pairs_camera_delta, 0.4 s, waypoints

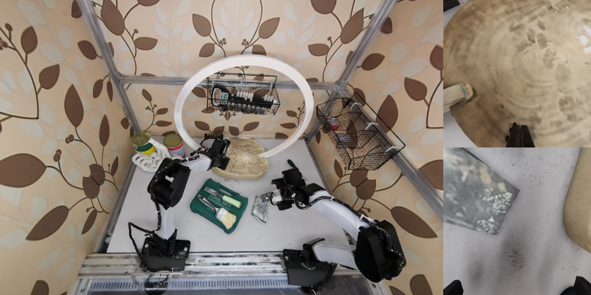R 266 228 899, -23 25 94, -19 -96 21, 93. L 7 75 1009, 29 10 95, 87 40 -30, 0. Camera 909, 4 -66 -75

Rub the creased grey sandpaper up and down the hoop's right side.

R: position x=-42 y=+47 z=-18 rotation rx=-13.8 ry=-10.7 rz=-40.3 | L: position x=+8 y=-1 z=+1 rotation rx=-1.1 ry=+0.6 rz=+2.1
